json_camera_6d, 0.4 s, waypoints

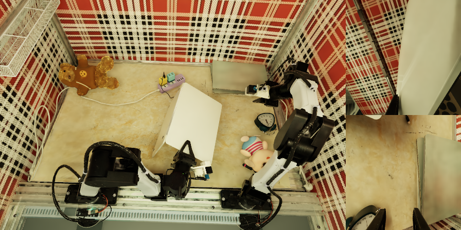R 367 -78 910, -40 8 91, 9 -99 13, 34. L 54 113 794, 22 -82 52, -33 44 83, 10. Camera 892, 3 -53 -85
{"right": {"position": [0.367, -0.078, 0.910], "rotation": [-0.914, -0.137, -0.383, 0.093, -0.987, 0.130], "gripper": 0.034}, "left": {"position": [0.054, 0.113, 0.794], "rotation": [0.917, 0.356, 0.178, -0.332, 0.440, 0.834], "gripper": 0.010}}

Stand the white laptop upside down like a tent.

{"right": {"position": [0.367, -0.079, 0.910], "rotation": [-0.914, -0.137, -0.383, 0.093, -0.987, 0.130], "gripper": 0.034}, "left": {"position": [0.049, 0.112, 0.787], "rotation": [0.875, 0.476, 0.085, -0.319, 0.438, 0.840], "gripper": 0.007}}
